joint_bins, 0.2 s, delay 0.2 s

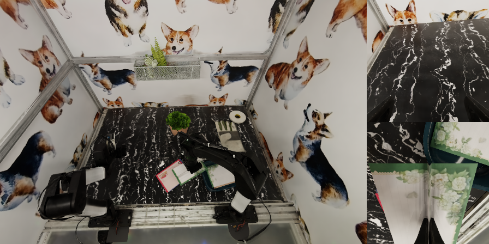R joints 46 95 75 -71 2 109, 199 -96 106, -1 -6 -100, -87 -49 3, 2. L joints 7 82 21 35 4 7, 371 344 85, 89 5 -45, 2 -100 -8, 93. Camera -128 -49 884, 64 -1 -77, -3 -100 -1

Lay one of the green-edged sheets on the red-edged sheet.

134 143 126 146 128 128 0 128 128 128 128 128 128 255
